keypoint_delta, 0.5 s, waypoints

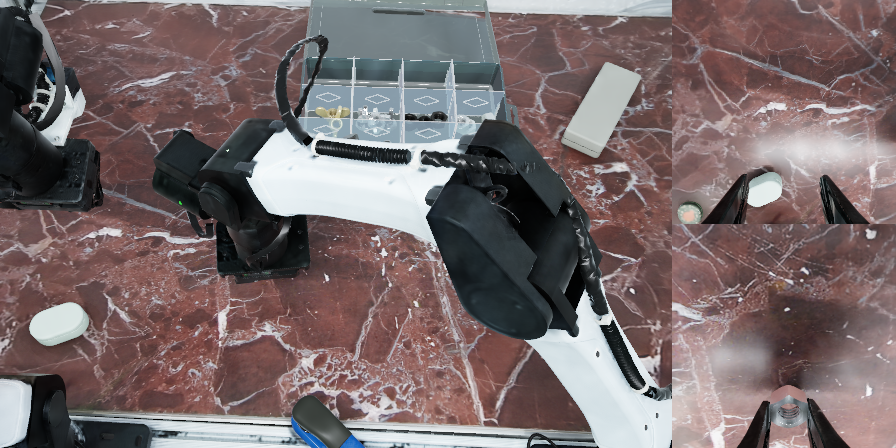R -81 680 354, 0 99 13, 100 -2 10, 23. L -291 565 386, 2 96 28, 100 0 -5, 49. Camera 708, 0 85 53, 100 0 0

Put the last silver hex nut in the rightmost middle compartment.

R663432622502495525480498518 L500500500504501499495501500
